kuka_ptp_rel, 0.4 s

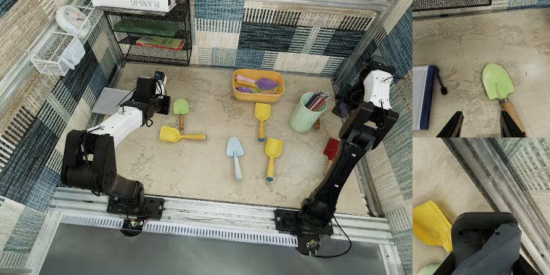R joints -22 138 134 -71 1 12, 487 -512 92, 22 -12 -97, -56 -83 -2, 57. L joints -6 79 48 -9 2 2, 394 258 137, 74 -11 -66, -15 -99 0, 41. Camera -182 46 845, 51 3 -86, 9 -100 2

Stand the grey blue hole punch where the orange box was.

R: PTP_REL {A1 8.14, A2 0.86, A3 1.35, A4 14.09, A5 2.01, A6 -2.16}
R: GRIP(16.2)
L: GRIP(42.3)
